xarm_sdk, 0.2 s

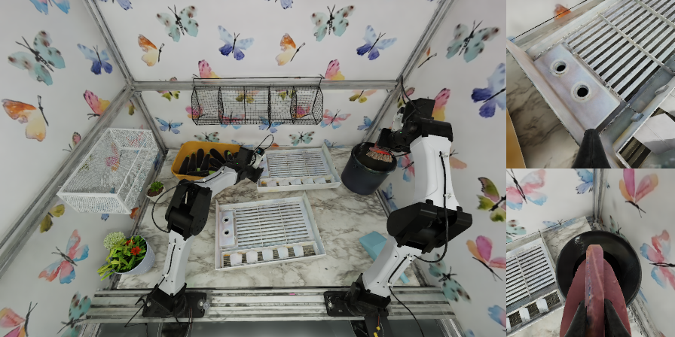R 477 -466 299, 60 -26 -76, -38 -92 1, 17. L 528 18 71, 56 -44 -71, -62 -79 0, 0. Camera -53 42 802, 63 0 -77, -1 -100 0
right.set_servo_cartesian([477.5, -466.3, 299.3, 178.9, -40.6, -21.8])
right.set_gripper_position(149)
left.set_servo_cartesian([527.5, 18.0, 71.4, 179.8, -45.1, -37.9])
left.set_gripper_position(0)

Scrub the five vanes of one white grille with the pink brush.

right.set_servo_cartesian([497.7, -484.5, 274.3, 179.6, -38.9, -19.9])
right.set_gripper_position(0)
left.set_servo_cartesian([524.0, 18.9, 64.7, 179.2, -43.5, -37.5])
